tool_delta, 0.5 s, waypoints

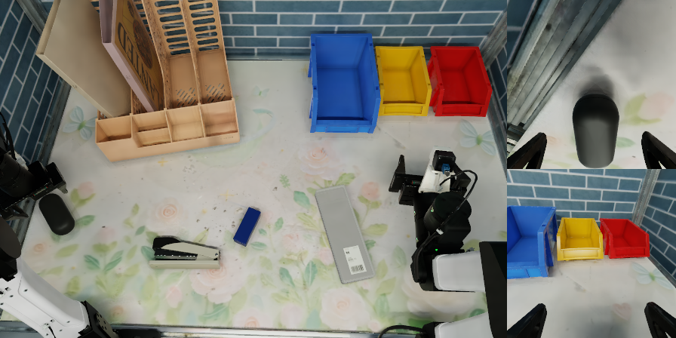R 331 727 380, 18 18 97, 98 -8 -17, 88. L -492 785 331, 1 100 -1, 80 0 61, 88. Camera 837, -3 89 46, 100 4 0

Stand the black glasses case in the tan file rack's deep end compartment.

L501500528500502499500
